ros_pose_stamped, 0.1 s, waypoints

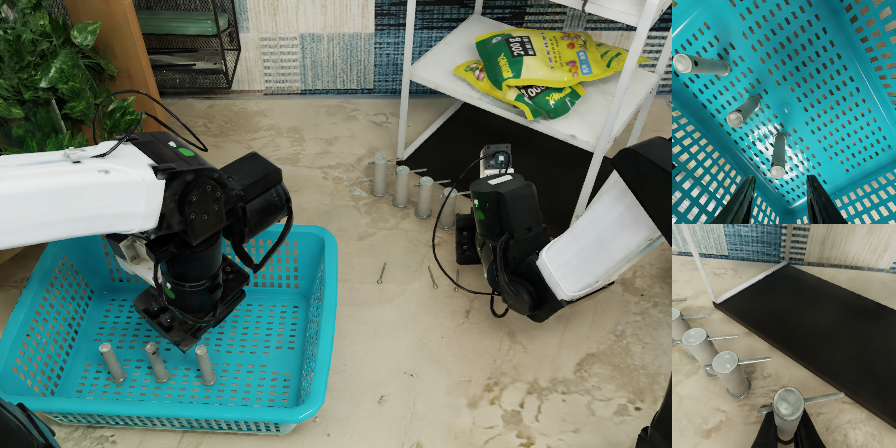R 397 -182 61, 89 -4 -45, -1 -100 8, 13. L 185 171 98, 12 15 -98, 79 -62 0, 40. Camera -244 0 713, 69 2 -72, 2 -100 -2
right_pose: {position: {x: 0.3972, y: -0.1825, z: 0.0607}, orientation: {x: 0.850, y: 0.015, z: 0.525, w: 0.036}}
right_gripper: {position: 0.0131}
left_pose: {position: {x: 0.1850, y: 0.1713, z: 0.0975}, orientation: {x: -0.895, y: -0.436, z: -0.086, w: 0.042}}
left_gripper: {position: 0.0395}

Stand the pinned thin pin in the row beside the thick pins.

right_pose: {position: {x: 0.4097, y: -0.1691, z: 0.0818}, orientation: {x: 0.829, y: 0.003, z: 0.559, w: 0.000}}
right_gripper: {position: 0.0000}
left_pose: {position: {x: 0.1794, y: 0.1692, z: 0.0996}, orientation: {x: -0.898, y: -0.432, z: -0.077, w: 0.037}}
